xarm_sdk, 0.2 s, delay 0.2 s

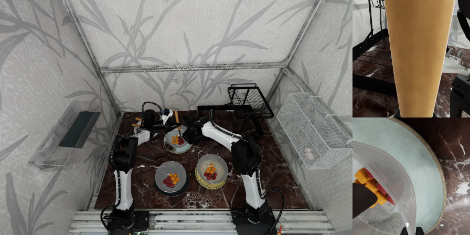R 391 -17 90, 23 26 -94, -60 -72 -35, 7. L 464 36 179, 13 -99 -9, -98 -14 13, 18. Camera -132 36 904, 67 1 -75, -3 -100 -4
right.set_servo_cartesian([391.3, -17.1, 89.7, -159.8, -0.3, -39.9])
right.set_gripper_position(61)
left.set_servo_cartesian([464.2, 35.9, 179.1, 125.1, -80.9, -27.4])
left.set_gripper_position(158)

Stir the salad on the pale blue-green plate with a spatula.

right.set_servo_cartesian([391.4, -17.3, 89.5, -159.7, -0.3, -39.9])
right.set_gripper_position(15)
left.set_servo_cartesian([462.8, 31.3, 195.4, 142.5, -85.9, -46.6])
left.set_gripper_position(0)
